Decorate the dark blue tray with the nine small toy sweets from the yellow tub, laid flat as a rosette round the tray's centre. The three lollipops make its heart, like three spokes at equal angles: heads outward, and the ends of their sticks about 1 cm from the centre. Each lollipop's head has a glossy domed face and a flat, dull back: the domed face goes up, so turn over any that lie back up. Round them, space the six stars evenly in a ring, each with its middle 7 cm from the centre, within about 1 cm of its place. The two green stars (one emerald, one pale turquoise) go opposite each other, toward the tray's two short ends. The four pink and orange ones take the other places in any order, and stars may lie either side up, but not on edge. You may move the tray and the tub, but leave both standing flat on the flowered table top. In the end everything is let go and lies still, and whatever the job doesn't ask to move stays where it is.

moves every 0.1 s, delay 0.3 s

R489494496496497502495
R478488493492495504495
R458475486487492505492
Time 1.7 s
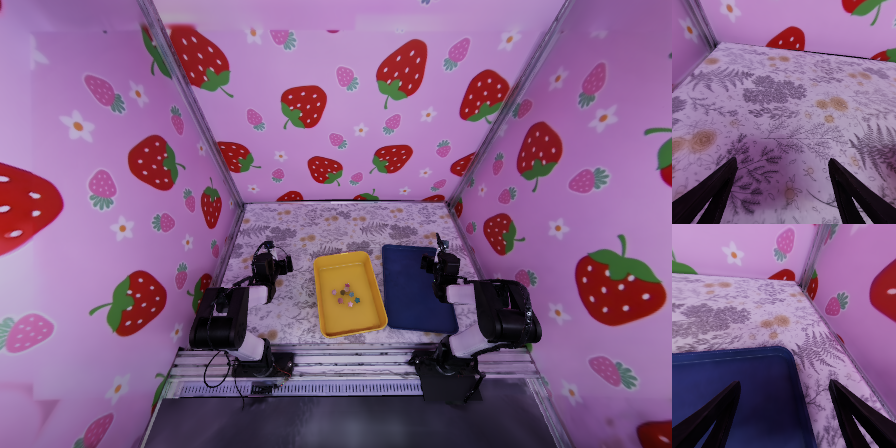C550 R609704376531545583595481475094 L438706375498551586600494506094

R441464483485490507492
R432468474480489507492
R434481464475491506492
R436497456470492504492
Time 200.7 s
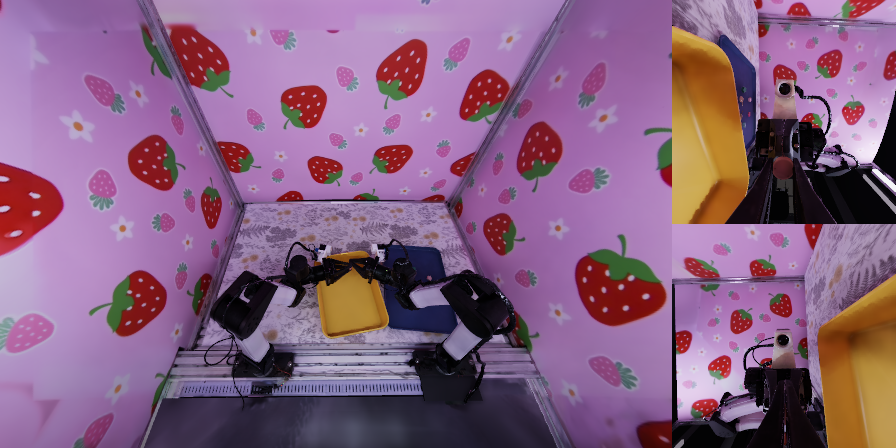C550 R512677354410503543502600497002 L514678348597502524501400502020

hold
hold
hold
R511501495 L491500497500499502500
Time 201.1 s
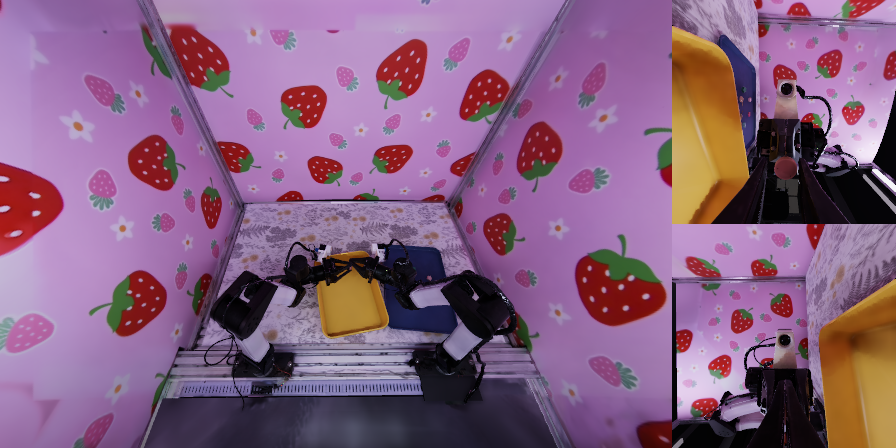C550 R512677354410502543502600498002 L514678348597502524501400502032

R521501490 L482500495500499504500
R543504485505499493500 L463502493500497514500
R561508484511497485500 L450503489501496524500
R570514487518493474500 L442509489500495535500
R569523486521489466500 L441522489497495543500
R565536483521482458500 L439533492494494551500
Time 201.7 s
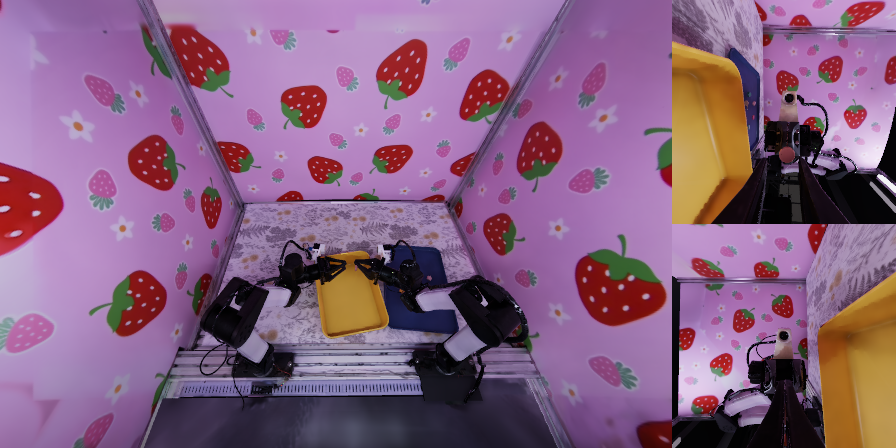C550 R520675352411502545503600502002 L507676349595507530507400500032

R563542480519477454500 L431538492493492557500
R563541477518471451500 L424535490496491562500
R570541472518467448500 L420531488499492565500
R579546469518462444500 L420530486500494564500
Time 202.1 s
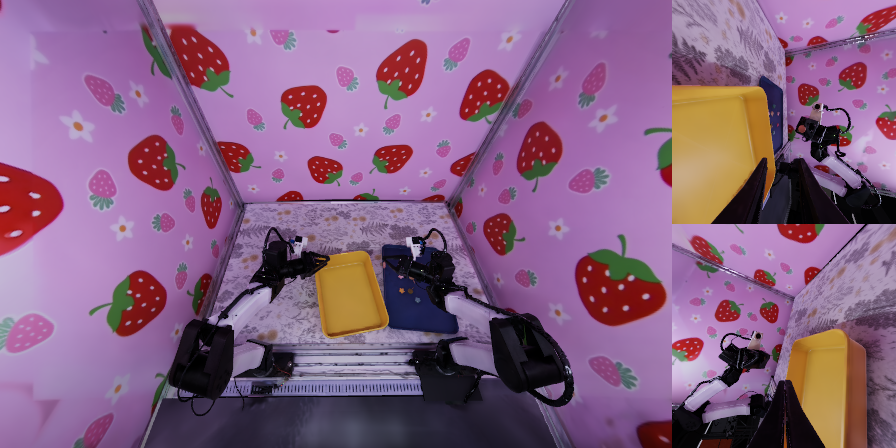C550 R544673355414516548534589530002 L491674352586533540538407496032

R587552466518457440500 L422530486500495561500
R586564463516451436500 L422525490501496556500
R585576461514446433500 L422516495504497552500
R572583460509442433500 L434507498505498542500
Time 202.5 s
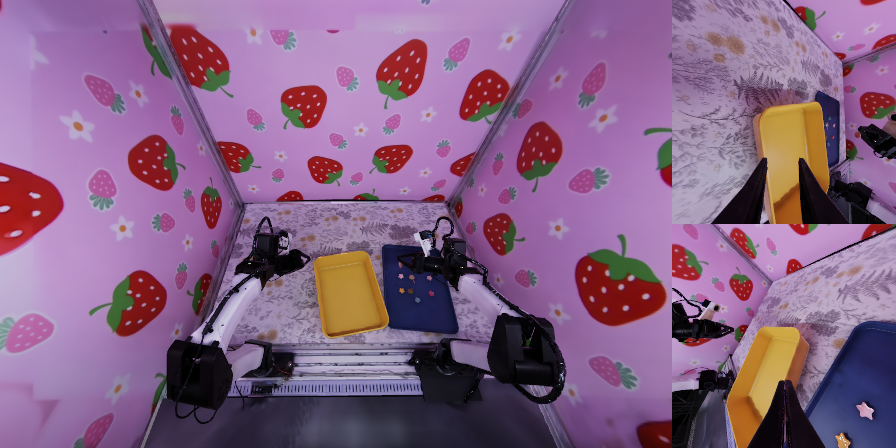C550 R559679357419541542559563550002 L470679354550571550582443499032

R559586460504441434500 L447501499505500534500
R542578462498447443500 L467501497503500522500
R528564467494458455500 L481502495501501513500
R514544474493474473500 L490503494500500507500
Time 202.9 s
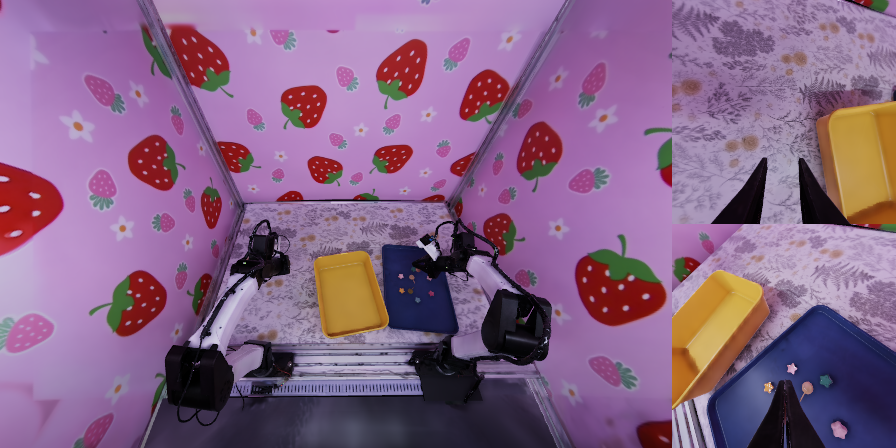C550 R577694356438572532563520575002 L450684354512583554599485501032

R509536478492487486500 L494503495500500504500
R506531479491495494500 L496503495
R502526481490499498500 L497502495
R499520482491500500500 L497501496
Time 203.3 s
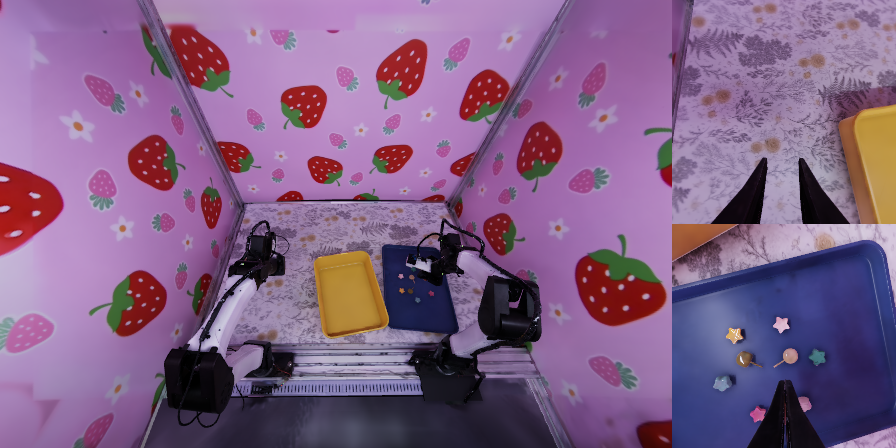C550 R585710352468593517532494595002 L445684354502583556600498500032

R498516482491500502500 L498500498
R497515480490500502500 L499501499
R496514480489501503500
R496514479489501503500
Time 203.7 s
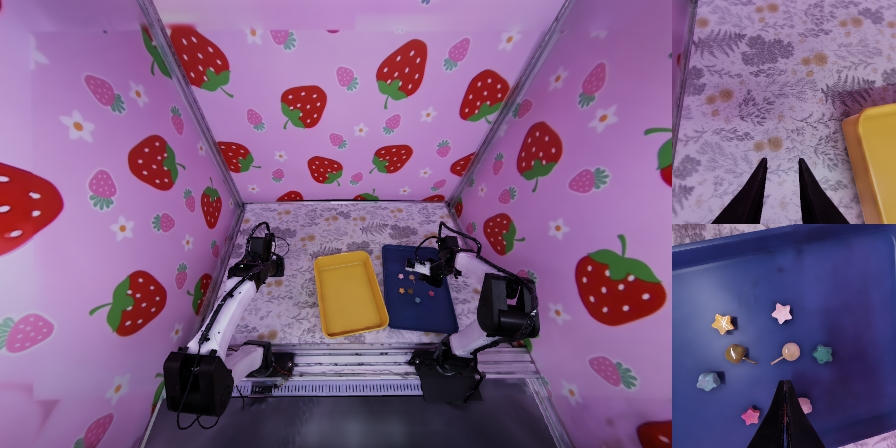C550 R587713352473595516529492595002 L444684353500583556600500500032

R496514479489501503500
R496512480490501503500
R497507484492501502500
R497502491496501502500
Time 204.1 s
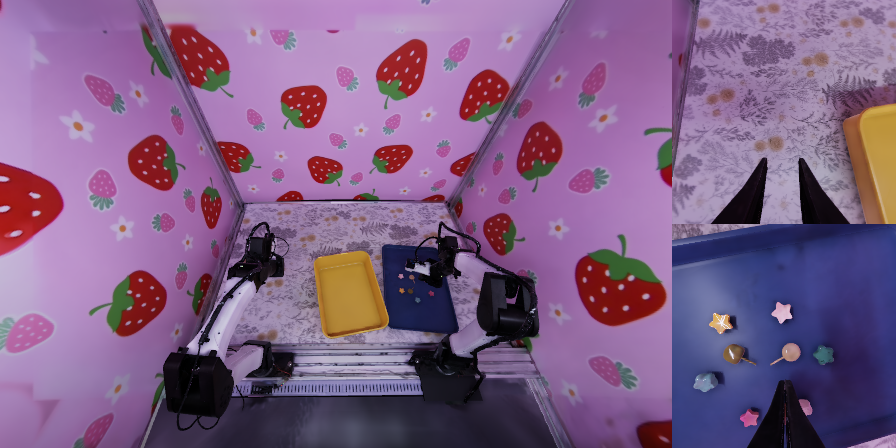C550 R587715351473595515528493596002 L444684353500583556600500500032

R498500496
R498500498
R498499500
R498499500
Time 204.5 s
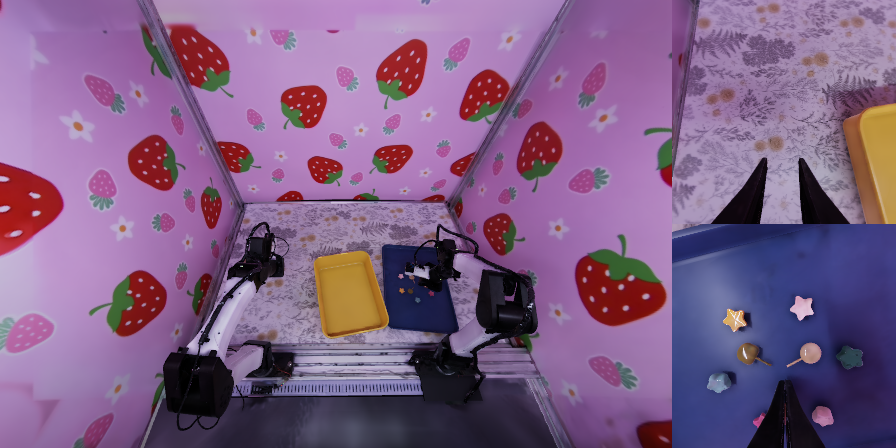C550 R587717347472596508528500596002 L444684353500583556600500500032

hold
hold
R500499502
R500498502
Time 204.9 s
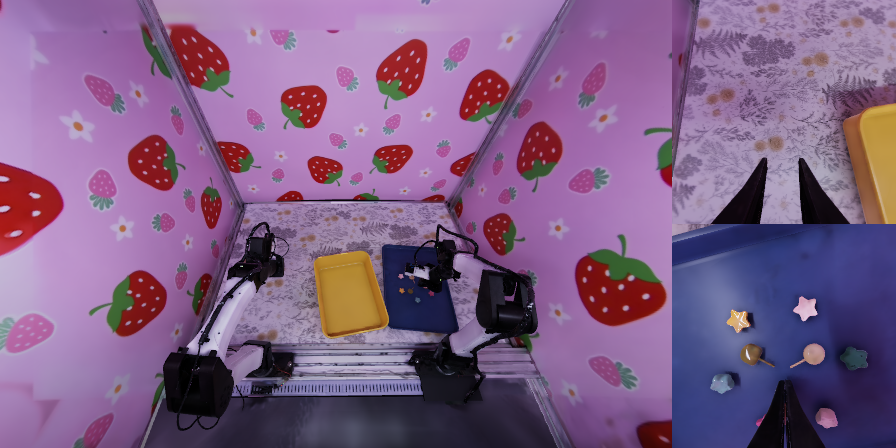C550 R586717346471595508528501596002 L444684353500583556600500500032

R500499502
R501499502
R501499502
R500503502
R500507502
R500507502
R500506502
R500504502
R501504502
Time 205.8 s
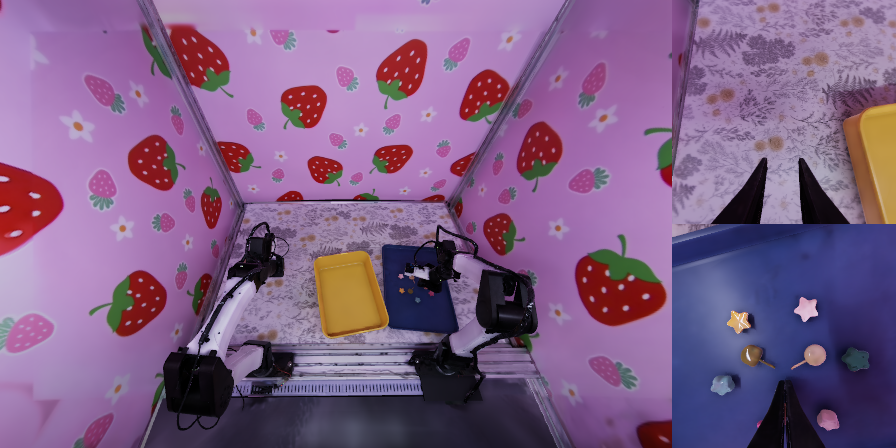C550 R586718346470595508529501596002 L444684353500583556600500500032

R500504501
R500504501
R500504500499500500514
R500503500499500500513
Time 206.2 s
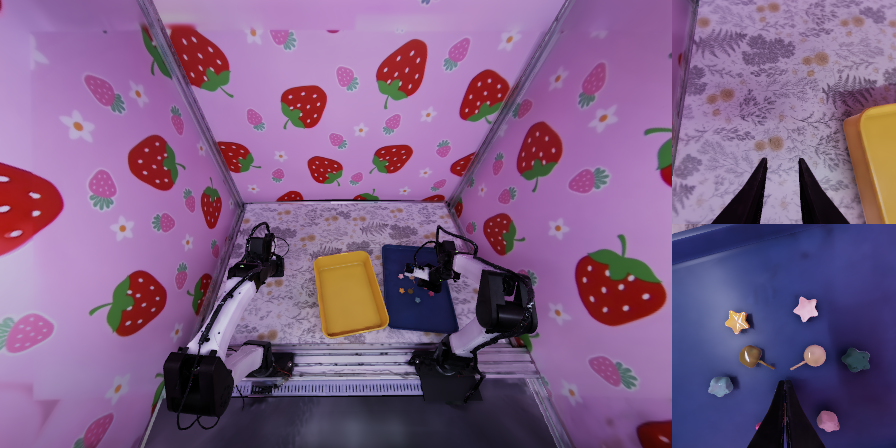C550 R586718347471595508529500596002 L444684353500583556600501500032

R500501500500500500509
hold
hold
hold
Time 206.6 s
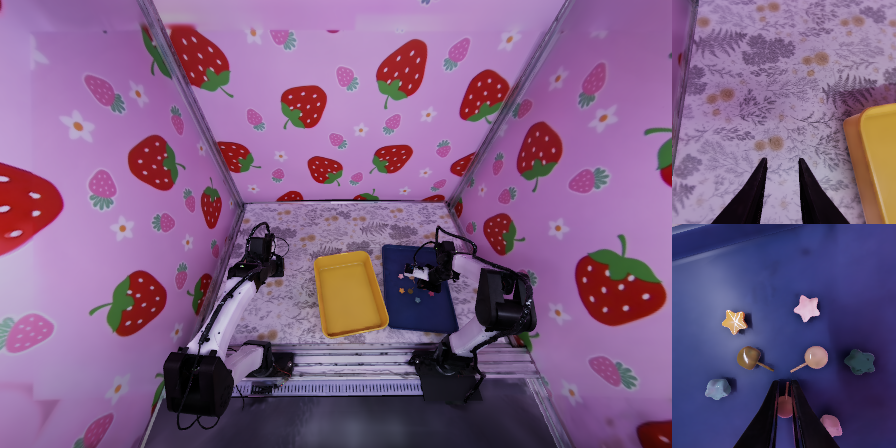C550 R586719346470595508529501596014 L444685353500583556600501500032

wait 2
R501495501
R501491501
R500485501
R500478501
R499477503499513497500
R497479507499525494500
R495484507496540491500
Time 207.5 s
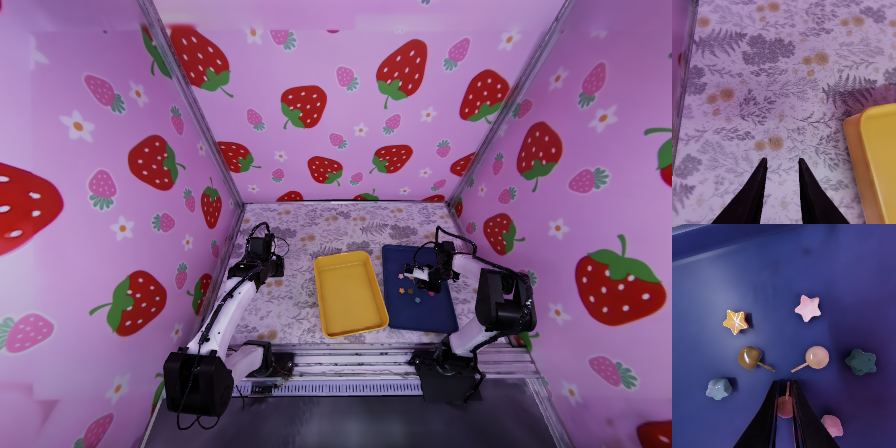C550 R586719346470595507529502596014 L444685353500583556600501500032

R497489508494550489500
R500492510492558489500
R502493513491562488500
R505495514492560489500
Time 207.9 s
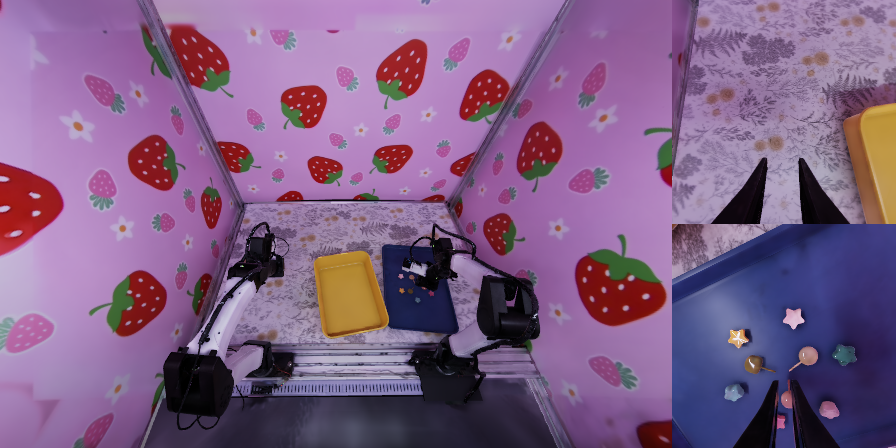C550 R583714347476596510549503587014 L444685353500583556600501500032

R506500512492556491500
R509506505493540493500
R509507502496525494500
R507504503499513495500
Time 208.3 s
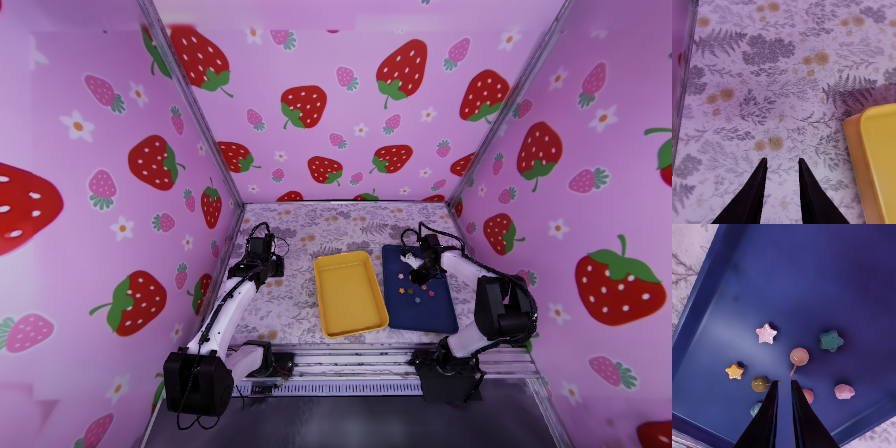C550 R580713350489599510586504550014 L444685353500583556600501500032

R505502504501507496500
R504503504501503496500
R504504504501501496500
R504504503500500496500
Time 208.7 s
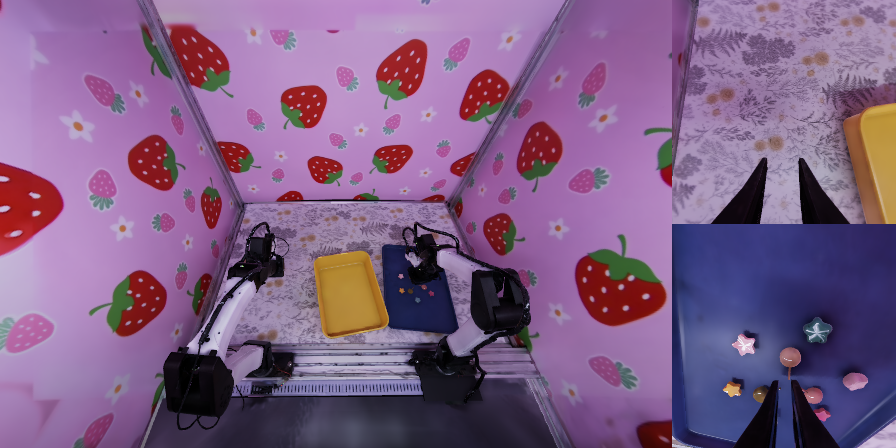C550 R581716350494600506597504525014 L444685353500583556600501500032

R504503502500500496500
R504502502500500496500
R504501503501500496500
R505501503501500496500
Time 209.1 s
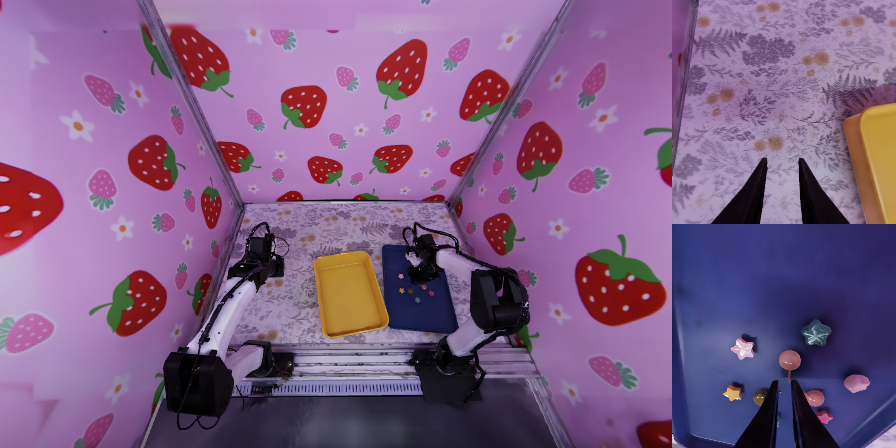C550 R580717351494600507597504523014 L444685353500583556600501500032

R504501502501500497500
R503500502
hold
hold
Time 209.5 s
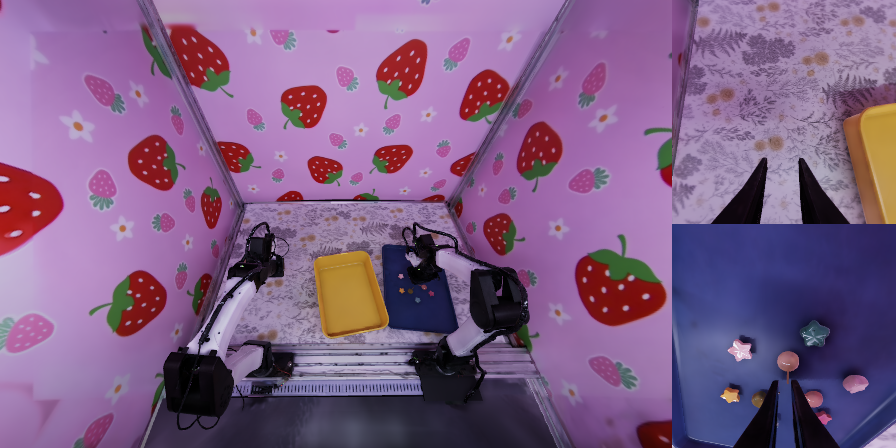C550 R581717351496600507597503523014 L444685353500583556600501500032

hold
hold
hold
R499502500
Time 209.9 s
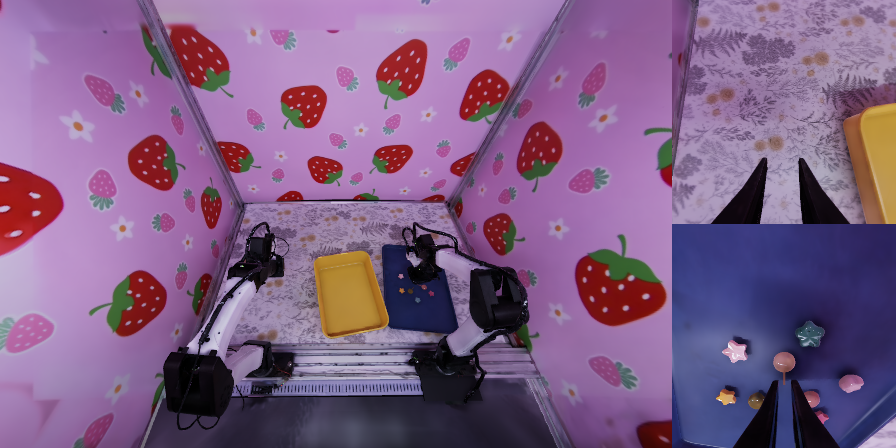C550 R582717351497600507597501523014 L444685353500583556600501500032

R499503501
R499505501
R500506500
R499505500
R499504500
R499503502
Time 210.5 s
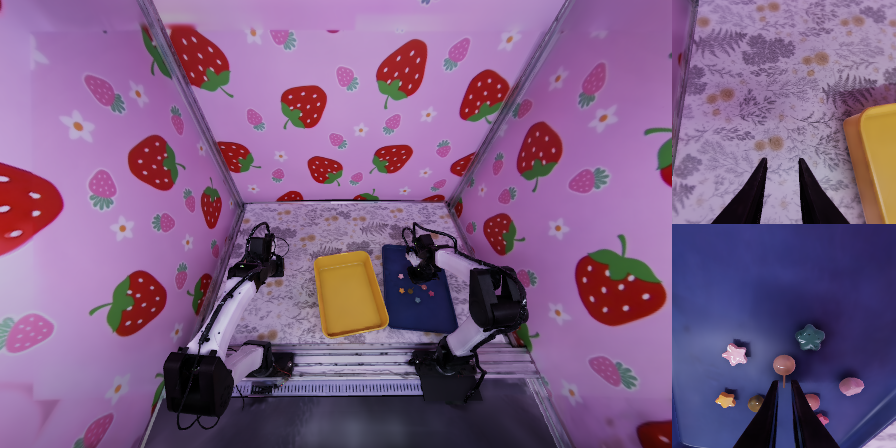C550 R582718352497600508597501523014 L444685353500583556600501500032

R499502503
R499501504
R498499506
R498498507
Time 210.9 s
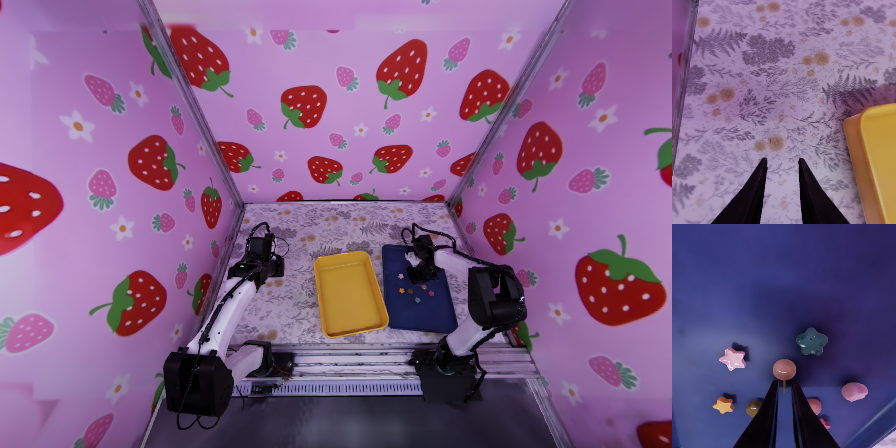C550 R581719352497600507597501524014 L444685353500583556600501500032

R498498508
R498498507
R498498507
R498498506
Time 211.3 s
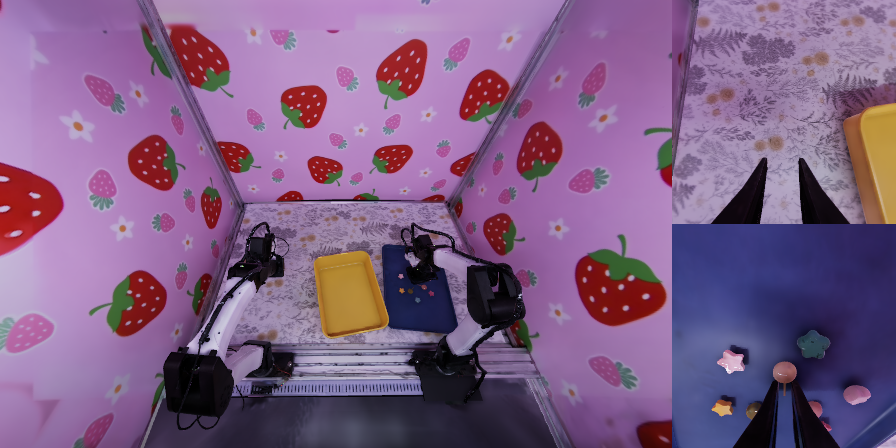C550 R581719352498600506597501524014 L444685353500583556600501500032

R499498506
R499498505
R499498505
R499498505
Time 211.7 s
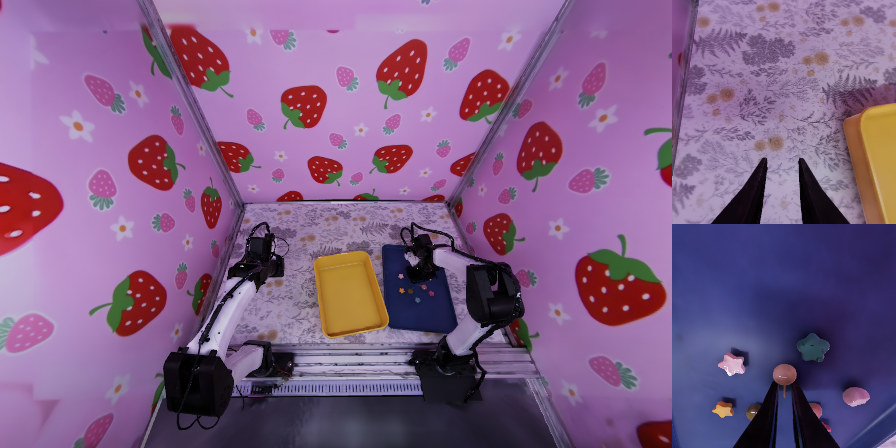C550 R581719353498600506597501523014 L444685353500583556600501500032

R499498504
R500498502
hold
hold
hold
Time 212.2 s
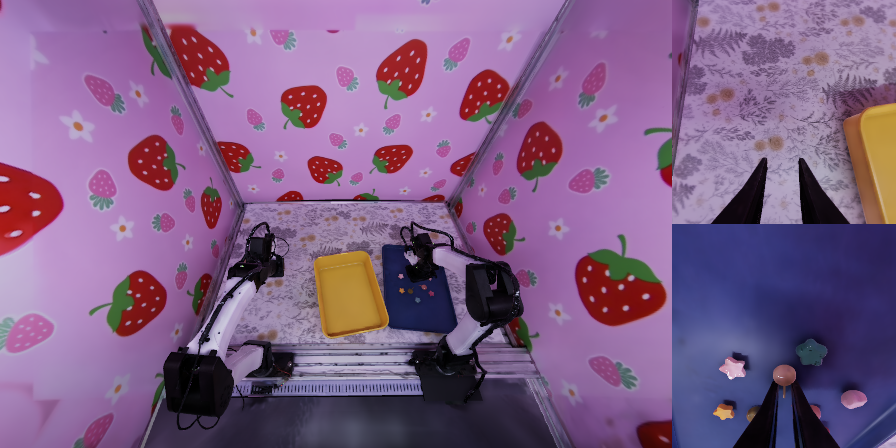C550 R581719354498600507597501523014 L444685353500583556600501500032

R500493500
R500487499
R500477498500500500540
R501468496500500500540
R501455493504500501540
R502447490506500501540
R503444482508500502530
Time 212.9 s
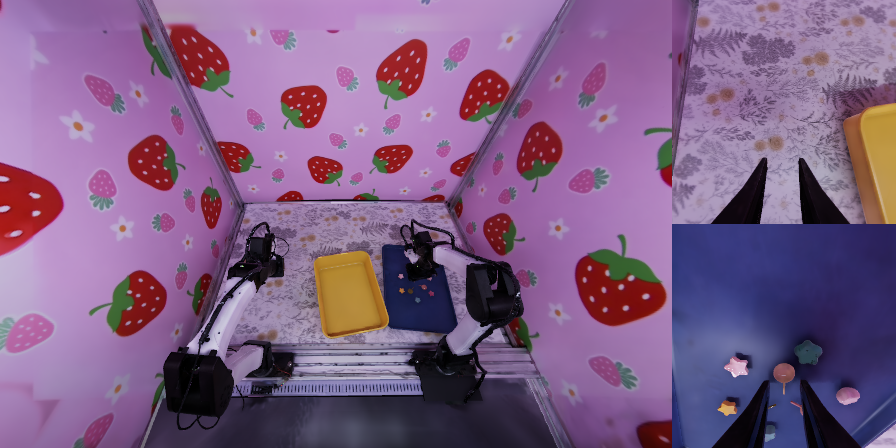C550 R581717355497600507597501523043 L444685353500583556600501500032

R504446478509500502511
R504457476508500503500
R503468478508499503500
R503483482506499503500
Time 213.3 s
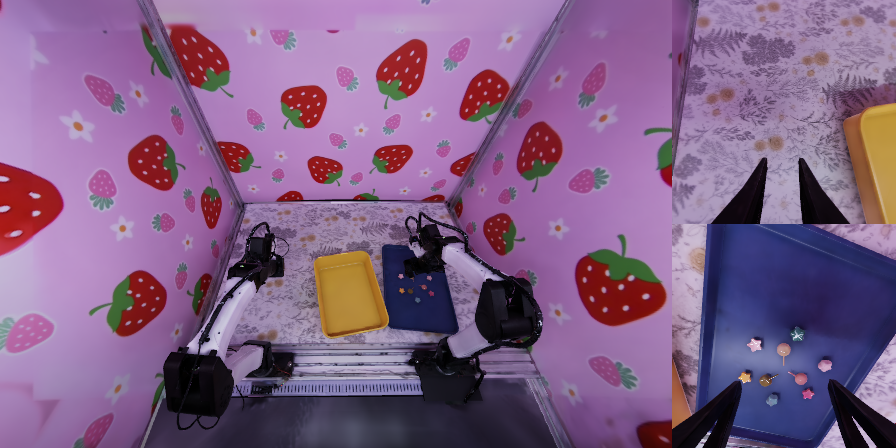C550 R581701355496598517597500523092 L444685353500583556600501500032

R502493484504499502500
R502500487
R501502491
R500502494
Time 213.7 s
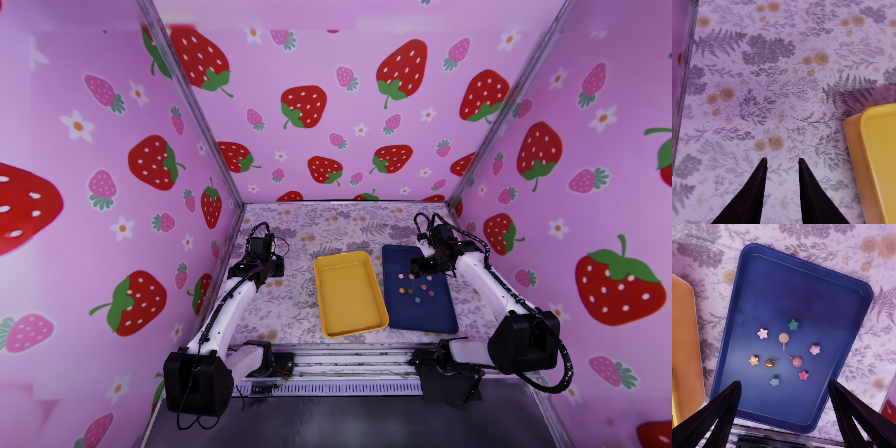C550 R582689350494596528597499523092 L444685353500583556600501500032

R500503494
R500503494
R500503494
R500502495
R500500498
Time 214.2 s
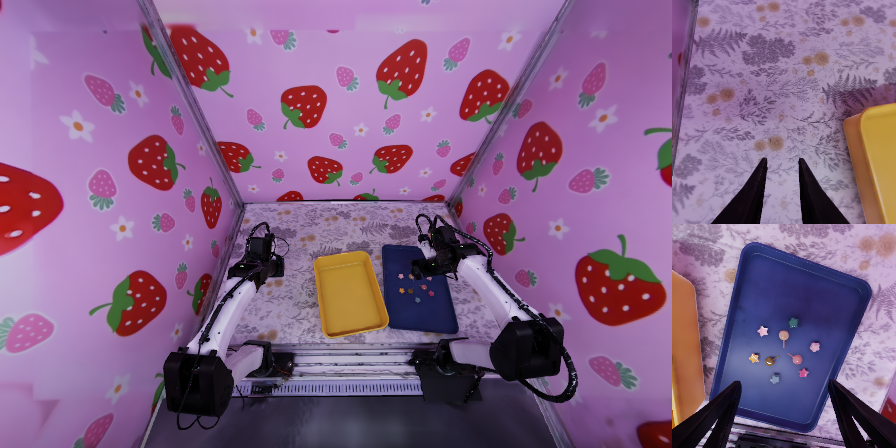C550 R582689349494596529597499523092 L444685353500583556600501500032

R500499499
hold
hold
hold
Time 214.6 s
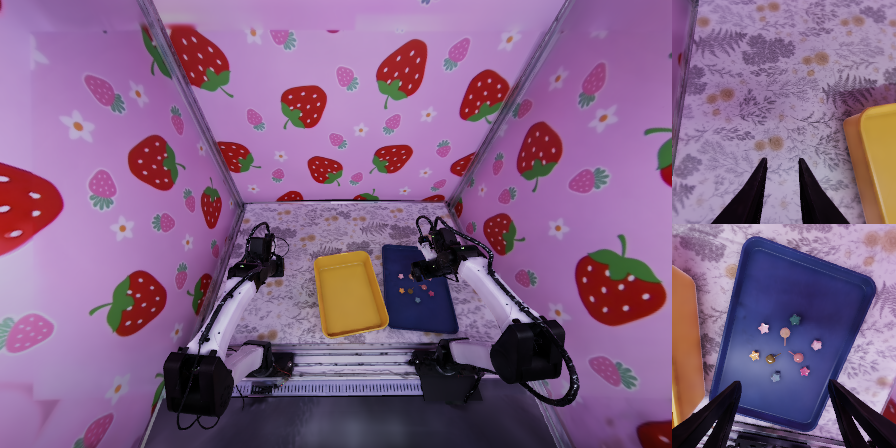C550 R582690348493596528597500524092 L444685353500583556600501500032

hold
hold
hold
hold
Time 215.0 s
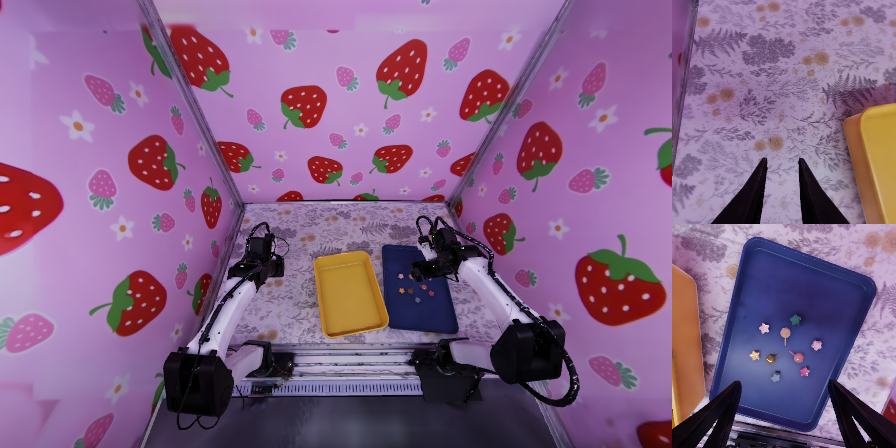C550 R582690348493596528597500524092 L444685353500583556600501500032

hold
hold
hold
hold
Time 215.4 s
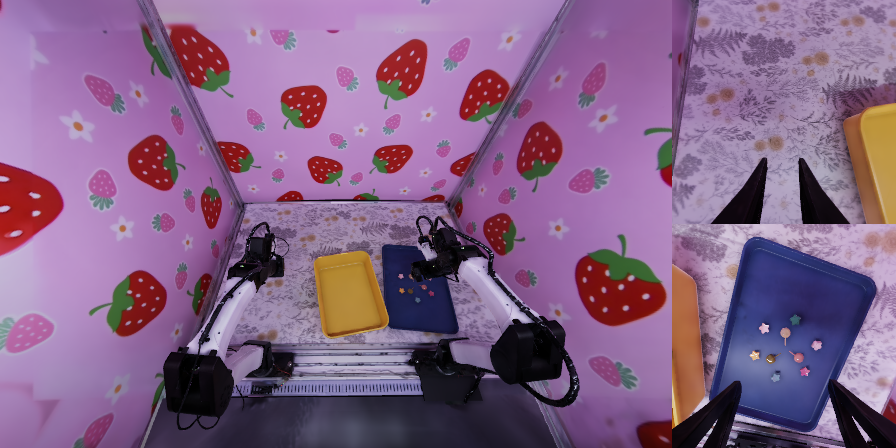C550 R582690348493596528597500524092 L444685353500583556600501500032

hold
hold
hold
hold
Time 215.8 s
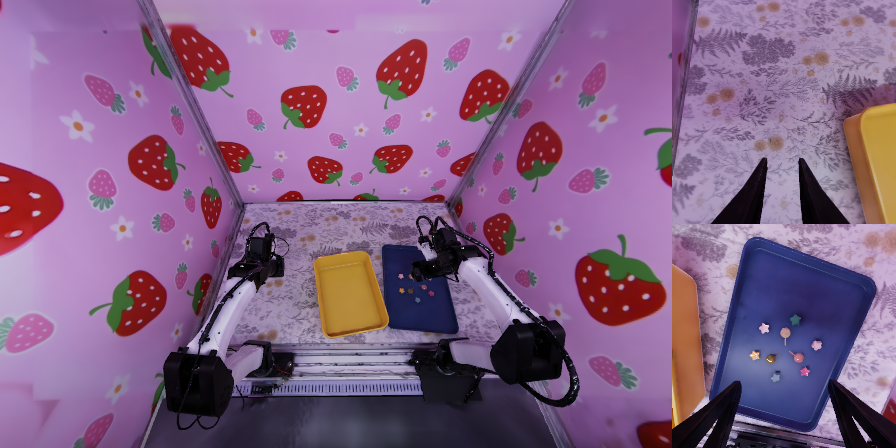C550 R582690348493596528597500524092 L444685353500583556600501500032

done
